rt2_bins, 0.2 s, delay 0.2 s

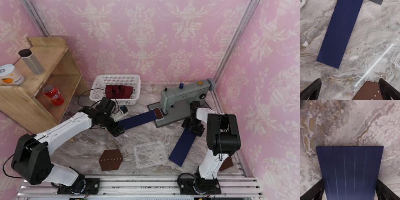R 311 -320 15, 7 -4 -100, -56 -83 -1, 83. L 281 131 131, 26 -31 -91, -75 -66 1, 94. Camera -128 -55 867, 63 0 -77, 0 -100 0

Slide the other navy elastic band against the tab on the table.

0 126 123 128 127 128 101 49 128 128 128 128 128 128 0
